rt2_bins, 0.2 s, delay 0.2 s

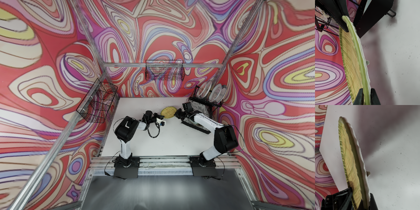R 375 -111 144, 46 50 -74, -47 -57 -68, 6. L 374 2 110, 43 -86 -28, -48 5 -88, 9. Camera -120 63 892, 64 -1 -77, 0 -100 0

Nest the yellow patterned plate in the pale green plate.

0 128 128 128 128 128 128 255 122 136 129 129 129 126 187
